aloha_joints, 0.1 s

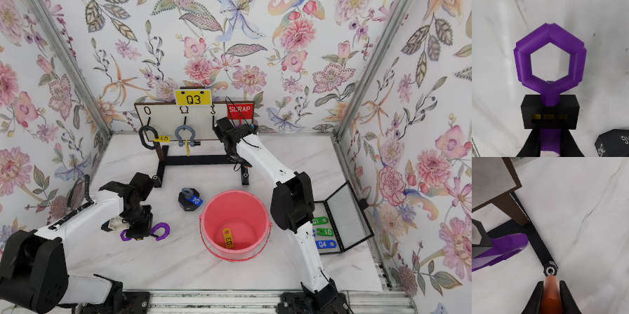R joints 33 131 128 -71 28 56, 463 -101 161, 46 -27 -85, -47 -88 2, 17. L joints -16 80 51 -60 1 -112, 208 242 78, 0 -2 -100, 99 11 0, 20. Camera -130 -55 880, 64 0 -77, 0 -100 1
[-0.281, 1.401, 0.885, -1.055, 0.021, -1.959, 0.21, 0.568, 2.283, 2.228, -1.234, 0.490, 0.976, 0.18]

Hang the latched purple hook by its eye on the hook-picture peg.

[-0.283, 1.402, 0.891, -1.049, 0.020, -1.960, 0.00, 0.568, 2.283, 2.228, -1.234, 0.490, 0.976, 0.00]
